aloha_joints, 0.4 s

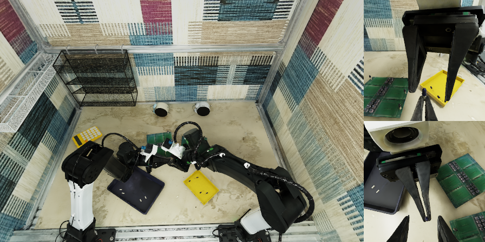R joints 37 84 53 -17 -24 -24, 270 -24 133, 24 69 -68, 93 -35 -3, 37. L joints -26 120 39 80 69 0, 279 -5 112, -8 -100 0, -100 8 2, 3. Camera -127 -61 884, 63 -1 -77, -3 -100 -1
[-0.462, 2.091, 0.687, 1.404, 1.201, -0.007, 0.03, 0.644, 1.464, 0.918, -0.296, -0.421, -0.411, 0.40]

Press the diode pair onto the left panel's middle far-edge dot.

[-0.462, 2.091, 0.687, 1.408, 1.201, -0.007, 0.00, 0.636, 1.478, 0.927, -0.265, -0.444, -0.432, 0.39]
